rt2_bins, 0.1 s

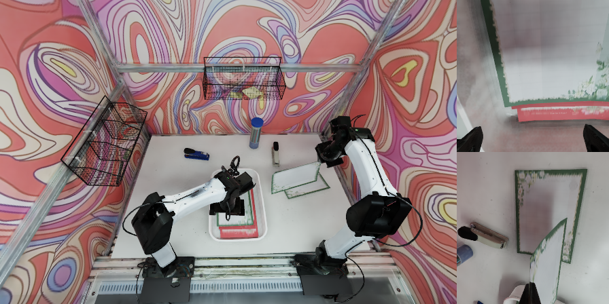R 361 -340 227, 31 -1 -95, -92 -26 -30, 1. L 183 69 107, 3 3 -100, -3 -100 -3, 91. Camera -123 64 882, 64 0 -77, -1 -100 0

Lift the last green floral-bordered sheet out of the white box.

0 129 119 124 130 128 127 255 128 128 128 128 128 128 0
